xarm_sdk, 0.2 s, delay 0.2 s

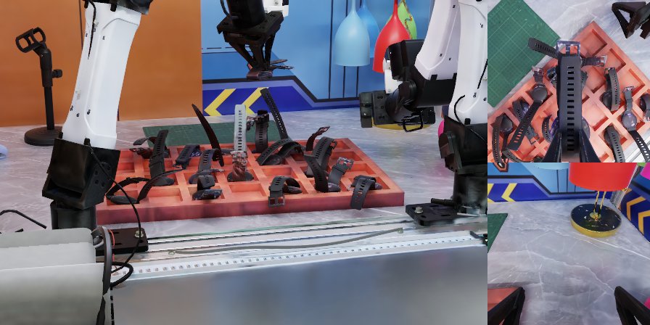R 374 -317 82, 91 -15 -40, -14 -99 4, 96. L 303 -36 209, 30 -30 -90, -72 -69 -1, 19. Camera -1071 299 471, 93 -21 -30, -22 -98 0
right.set_servo_cartesian([374.2, -317.3, 81.7, 174.5, -66.4, -3.2])
right.set_gripper_position(850)
left.set_servo_cartesian([302.9, -35.8, 208.6, -179.7, -25.2, -46.1])
left.set_gripper_position(169)

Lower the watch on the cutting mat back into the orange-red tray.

right.set_servo_cartesian([374.2, -317.3, 81.7, 174.4, -66.4, -3.2])
left.set_servo_cartesian([250.0, -47.2, 188.3, -179.9, -28.6, -44.7])
left.set_gripper_position(127)
